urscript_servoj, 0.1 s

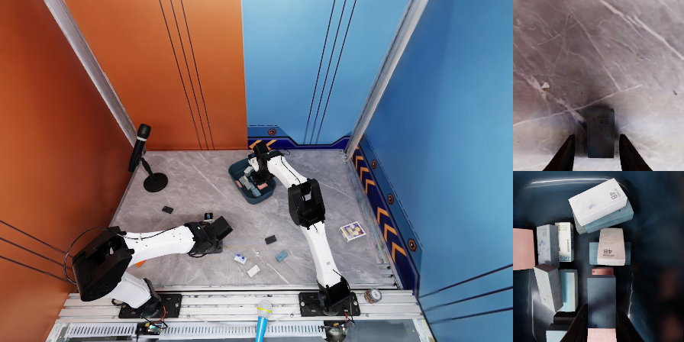R joints 23 141 125 -54 -4 -8, 509 -77 46, 28 19 -94, 52 -85 -1, 26. L joints -51 89 45 -35 -16 -54, 208 121 18, 33 5 -94, 8 -100 -2, 42. Camera -126 -61 874, 64 0 -76, -1 -100 -1
servoj([0.4068, 2.4596, 2.1754, -0.9503, -0.0705, -0.1385]) # right
rq_move(185) # right
servoj([-0.8922, 1.5567, 0.7790, -0.6123, -0.2845, -0.9477]) # left
rq_move(140) # left

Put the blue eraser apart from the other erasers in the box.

servoj([0.4062, 2.4465, 2.1642, -0.9495, -0.0698, -0.1392]) # right
rq_move(154) # right
servoj([-0.8841, 1.5850, 0.7683, -0.5566, -0.2820, -0.9493]) # left
rq_move(138) # left
